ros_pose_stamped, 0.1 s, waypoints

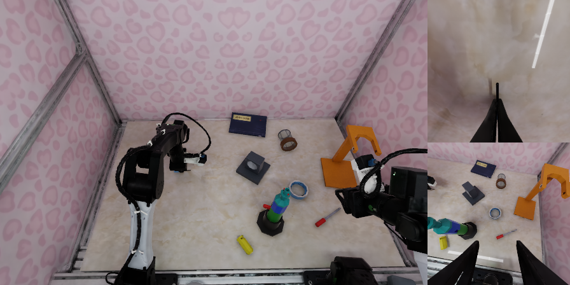R 187 -298 281, 69 8 -72, 16 -99 4, 61. L 431 222 22, -2 -4 -100, -100 -3 2, 3. Camera -108 85 871, 63 -1 -78, -1 -100 0
right_pose: {position: {x: 0.1871, y: -0.2979, z: 0.2814}, orientation: {x: -0.924, y: -0.085, z: -0.373, w: 0.010}}
right_gripper: {position: 0.0606}
left_pose: {position: {x: 0.4313, y: 0.2223, z: 0.0221}, orientation: {x: 0.719, y: -0.695, z: 0.008, w: 0.021}}
left_gripper: {position: 0.0029}

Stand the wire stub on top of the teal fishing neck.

right_pose: {position: {x: 0.1872, y: -0.2825, z: 0.2806}, orientation: {x: -0.899, y: -0.182, z: -0.397, w: 0.028}}
right_gripper: {position: 0.0612}
left_pose: {position: {x: 0.4157, y: 0.1864, z: 0.0803}, orientation: {x: 0.725, y: -0.683, z: 0.071, w: 0.046}}
left_gripper: {position: 0.0000}
